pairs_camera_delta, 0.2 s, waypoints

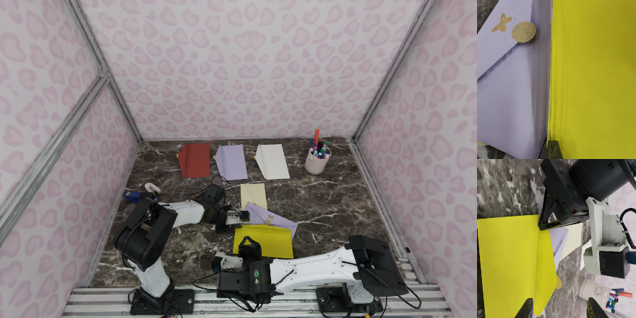R 29 285 752, -9 -26 96, -5 -96 -27, 41. L 1 267 904, 68 46 57, -9 82 -56, 1. Camera 890, 0 -63 -77

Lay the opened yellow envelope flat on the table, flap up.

R: position x=+7 y=-1 z=-1 rotation rx=+1.7 ry=+1.3 rz=-0.8 grip=+1 | L: position x=+2 y=-32 z=-35 rotation rx=-10.9 ry=+1.8 rz=-0.7 grip=-1
